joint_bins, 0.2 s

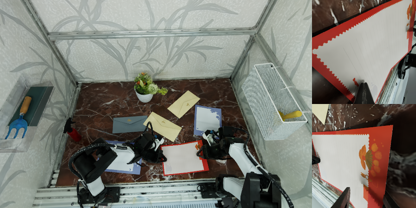R joints -5 66 30 -49 -31 -6, 170 -233 37, 11 50 -86, 5 -86 -50, 45. L joints -48 101 36 16 34 -43, 161 -33 7, -10 -76 -64, -28 -59 75, 0. Camera -110 21 968, 55 -2 -83, -4 -100 -1

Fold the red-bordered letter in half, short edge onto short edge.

148 117 141 116 134 150 121 128 128 128 128 128 128 0
